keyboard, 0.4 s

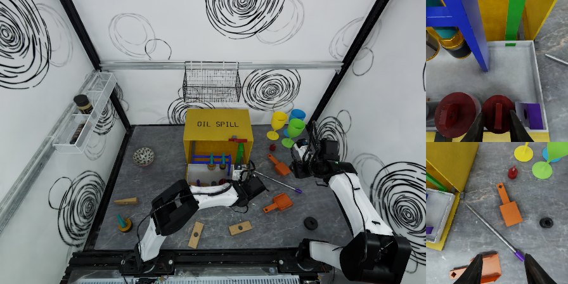R 371 708 449, -12 81 57, 97 -2 24, 50. L 112 820 423, -2 72 69, 100 3 0, 28. Camera 901, 1 77 64, 100 -1 0

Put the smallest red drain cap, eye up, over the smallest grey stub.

R> a4 f28 w50 i4 e4 j1 x14 L> a22 r24 s17 k2 e4 l1
